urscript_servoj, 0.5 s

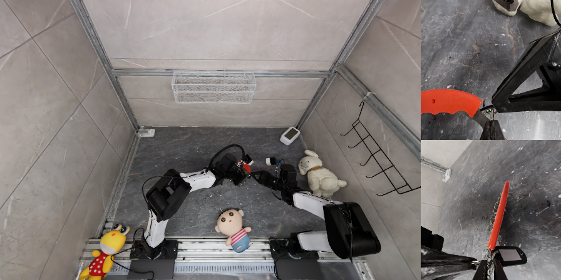R joints 7 81 24 23 -37 40, 322 -162 107, 59 68 -44, 11 -61 -78, 7. L joints -46 114 69 8 22 5, 322 -122 112, 25 -80 -55, -91 -39 15, 2. Camera -96 75 905, 63 -1 -78, 0 -100 1
servoj([0.1282, 1.4070, 0.4131, 0.4083, -0.6390, 0.6911]) # right
rq_move(235) # right
servoj([-0.8097, 1.9817, 1.2022, 0.1424, 0.3770, 0.0957]) # left
rq_move(250) # left

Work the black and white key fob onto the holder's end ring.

servoj([0.1282, 1.4071, 0.4131, 0.4097, -0.6392, 0.6912]) # right
rq_move(255) # right
rq_move(254) # left
